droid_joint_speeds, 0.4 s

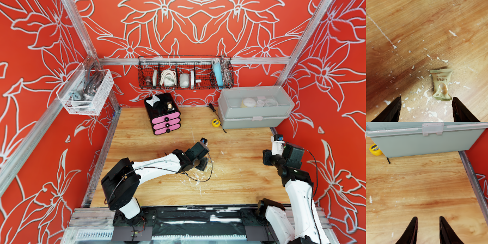R joints -18 45 35 -30 -9 -8, 265 -363 162, 76 -8 -64, -10 -99 1, 31. L joints -56 93 61 -23 -11 -21, 258 -17 104, 48 -36 -80, -53 -84 6, 64. Camera -122 69 874, 64 0 -77, 0 -100 -1

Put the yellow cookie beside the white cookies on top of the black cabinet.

[0.00, 0.00, 0.00, 0.00, 0.00, 0.00, 0.67, -0.21, 0.27, 0.15, -0.05, -0.04, -0.07, 0.31]
